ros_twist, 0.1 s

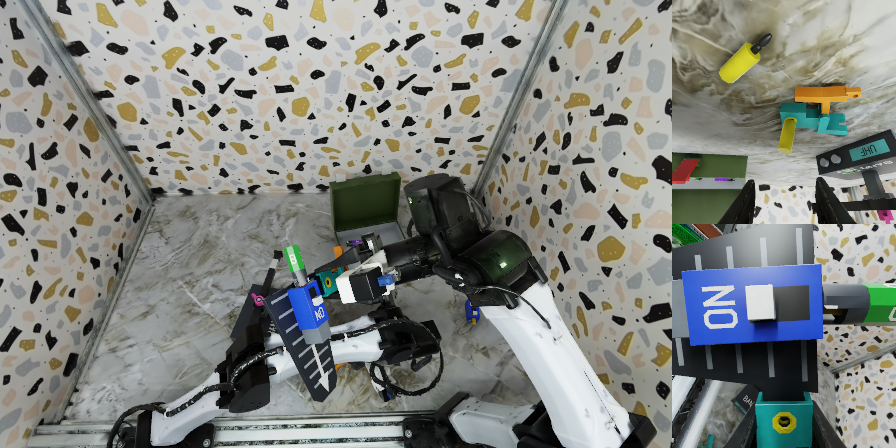R 134 -50 450, -5 93 -35, 75 27 60, 34. L 178 -114 101, 42 22 -88, -43 90 2, 39. Camera -119 -55 884, 64 -2 -77, -3 -100 0

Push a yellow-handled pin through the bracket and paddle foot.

right_twist: {linear: {x: 0.000, y: 0.000, z: 0.000}, angular: {x: 0.00, y: 0.00, z: 0.00}}
right_gripper: {position: 0.000}
left_twist: {linear: {x: 0.003, y: 0.001, z: 0.007}, angular: {x: 0.00, y: 0.03, z: 0.01}}
left_gripper: {position: 0.040}
